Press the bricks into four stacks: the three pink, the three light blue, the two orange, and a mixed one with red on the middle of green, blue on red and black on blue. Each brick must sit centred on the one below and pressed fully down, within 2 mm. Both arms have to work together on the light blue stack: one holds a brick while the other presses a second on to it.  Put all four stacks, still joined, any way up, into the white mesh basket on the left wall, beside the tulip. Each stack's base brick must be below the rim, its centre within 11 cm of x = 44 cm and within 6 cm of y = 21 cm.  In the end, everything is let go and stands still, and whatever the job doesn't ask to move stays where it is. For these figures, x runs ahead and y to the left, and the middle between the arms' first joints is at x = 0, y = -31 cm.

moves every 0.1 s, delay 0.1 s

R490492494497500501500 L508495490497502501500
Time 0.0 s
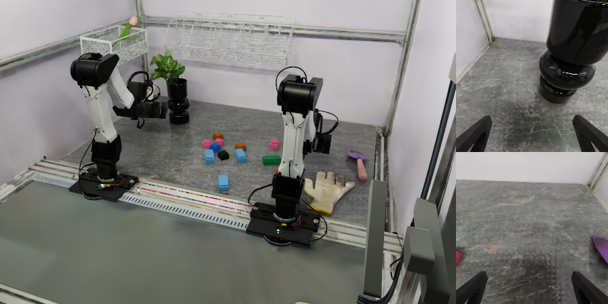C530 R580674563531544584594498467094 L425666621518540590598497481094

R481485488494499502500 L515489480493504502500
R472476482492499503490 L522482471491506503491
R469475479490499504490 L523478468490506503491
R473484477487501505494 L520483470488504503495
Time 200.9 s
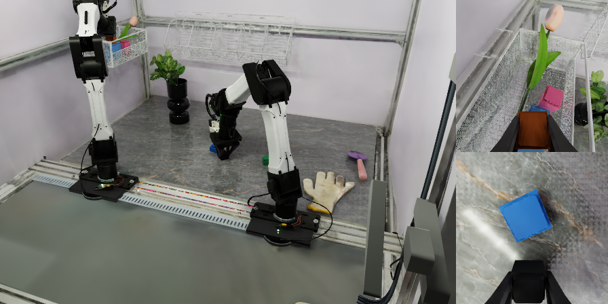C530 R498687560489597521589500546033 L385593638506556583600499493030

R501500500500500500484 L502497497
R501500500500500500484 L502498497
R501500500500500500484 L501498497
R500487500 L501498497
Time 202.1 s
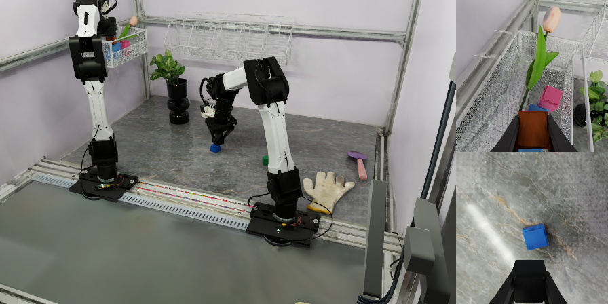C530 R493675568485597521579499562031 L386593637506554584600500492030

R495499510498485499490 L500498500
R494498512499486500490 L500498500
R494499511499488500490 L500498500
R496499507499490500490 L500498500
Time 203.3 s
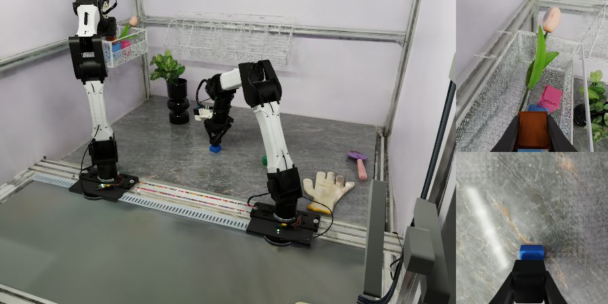C530 R490679573482597515562500579031 L386593637506554584600500492030

R499497503
R499497503
R499498503
hold
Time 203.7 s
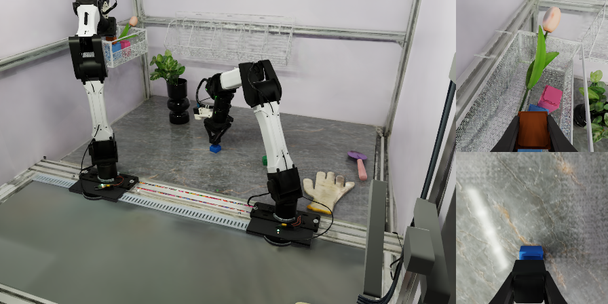C530 R490678574481597515561500579031 L386593637506554584600500492030

hold
hold
hold
hold
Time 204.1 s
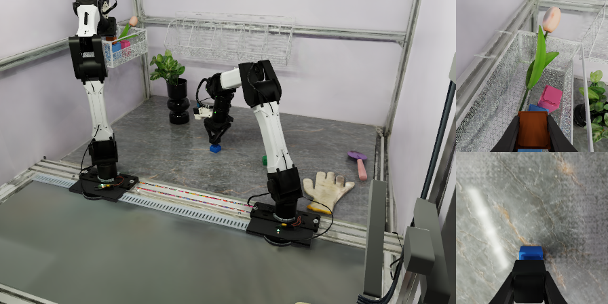C530 R490678574481597514561501579031 L386593637506554584600500492030

hold
R501501500 L500499500500500500514
R502504500 L500499500500500500512
R502505500 L500494498500500500510
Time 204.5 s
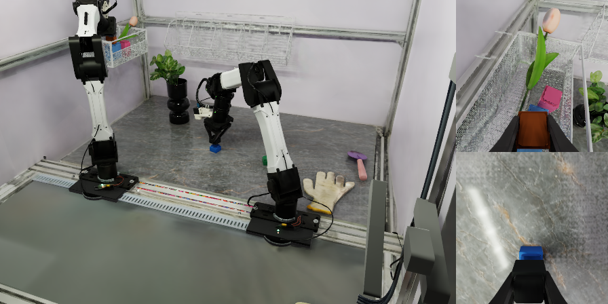C530 R490678574481597514561501579031 L386592637506554584600500492036

R501506499 L500490497
R501508499 L501480493501498500500
R501509498 L501477491501497499500
R501509498 L507493482496498498500
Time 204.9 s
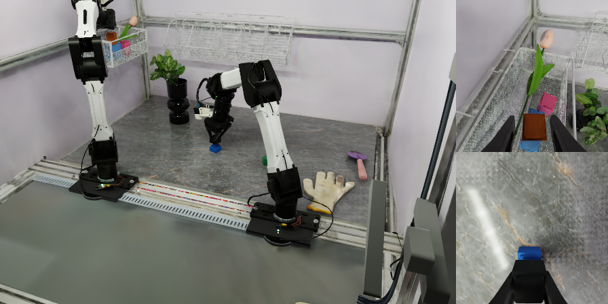C530 R490678575481597514561500579031 L386582635505547588600502492041

R501509498 L513508474492500498500
R501508498 L518520468488501498500
R501509498 L522521462488502498500
R501509497 L523520460489503499500
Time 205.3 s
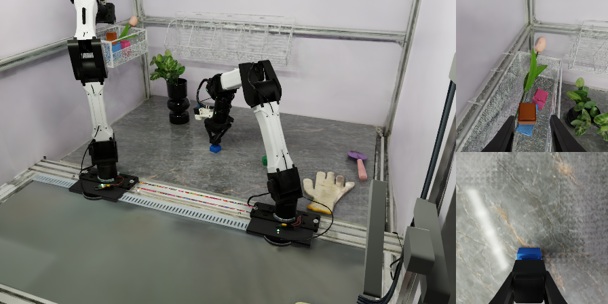C530 R490679575481597515561500579031 L389577627507546588600503491041

R501509498 L522523459488503499500
R501509497 L515524471488502499500
R501509497 L516527473488502499500
R501509497 L518531473487503500500
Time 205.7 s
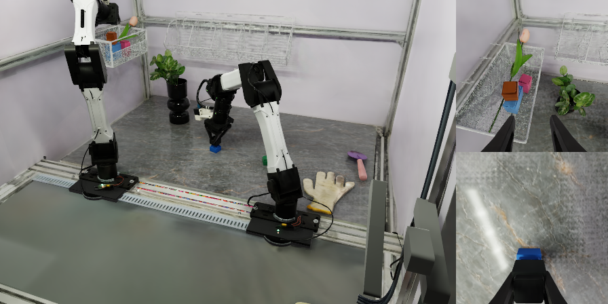C530 R490680575481597515561500579031 L397576614511548587599502487041

R501509497 L522534468486504500500
R501509498 L517527474489502500500
R501508497 L516530475490503501500
R501508497 L518536477489504501500
